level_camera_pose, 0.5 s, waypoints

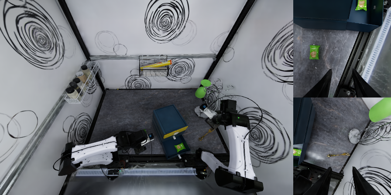R 429 625 333, 12 88 46, 76 -38 52, 50. L -24 767 207, 40 91 15, 38 -2 -92, 50. Camera 893, 0 76 65, 100 0 0
R607656333512588546576462552050 L494692302540591515538498408050

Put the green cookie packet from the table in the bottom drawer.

L485702334528596507533497406056
